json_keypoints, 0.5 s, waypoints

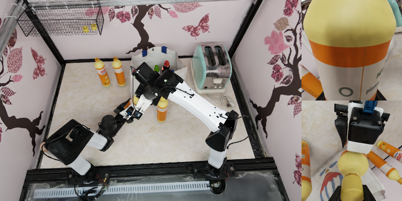R 284 21 266, 33 34 -88, 37 81 45, 27. L 320 79 146, 83 -56 -4, -50 -70 -51, 46. Camera -136 -8 962, 50 -1 -87, -4 -100 -2
{"right": {"points": [244.1, -19.5, 371.4, 275.0, 2.1, 255.1, 292.4, 40.3, 276.3]}, "left": {"points": [220.8, 146.6, 151.0, 303.4, 56.0, 129.6, 336.4, 102.2, 162.9]}}

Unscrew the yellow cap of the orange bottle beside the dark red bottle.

{"right": {"points": [230.4, -34.6, 408.1, 265.1, 1.3, 298.6, 270.5, 18.3, 307.7]}, "left": {"points": [221.9, 145.4, 153.9, 315.2, 69.7, 145.2, 326.1, 85.0, 156.1]}}
